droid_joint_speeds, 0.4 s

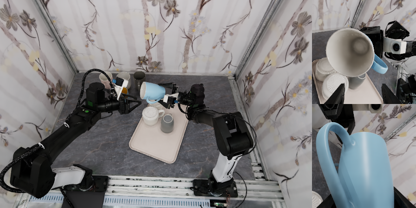R joints 18 104 54 54 -58 -45, 382 -29 252, 24 97 4, 64 -18 75, 74. L joints -18 72 51 0 44 -15, 312 74 275, 40 -87 -28, -73 -49 48, 54. Camera -142 -36 921, 56 2 -83, 4 -100 0

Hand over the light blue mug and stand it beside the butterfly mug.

[0.00, -0.01, -0.15, 0.03, -0.05, -0.05, 0.64, 0.00, -0.05, -0.10, 0.03, 0.03, 0.03, 0.42]
